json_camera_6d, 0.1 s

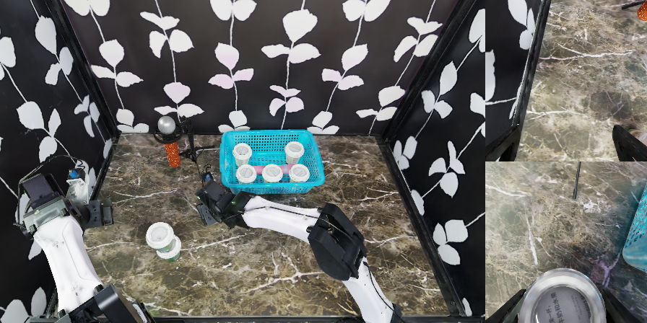R -94 146 929, -31 5 95, 88 -36 30, 72. L -403 139 767, -12 9 99, 98 -13 13, 93. Camera 879, 2 -64 -77
{"right": {"position": [-0.094, 0.146, 0.929], "rotation": [-0.354, -0.933, -0.063, 0.883, -0.356, 0.305], "gripper": 0.072}, "left": {"position": [-0.403, 0.139, 0.767], "rotation": [-0.142, -0.987, 0.075, 0.983, -0.131, 0.130], "gripper": 0.093}}

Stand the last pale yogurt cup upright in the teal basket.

{"right": {"position": [-0.084, 0.128, 0.905], "rotation": [-0.359, -0.932, -0.056, 0.888, -0.360, 0.285], "gripper": 0.068}, "left": {"position": [-0.403, 0.139, 0.767], "rotation": [-0.143, -0.987, 0.075, 0.983, -0.133, 0.130], "gripper": 0.094}}
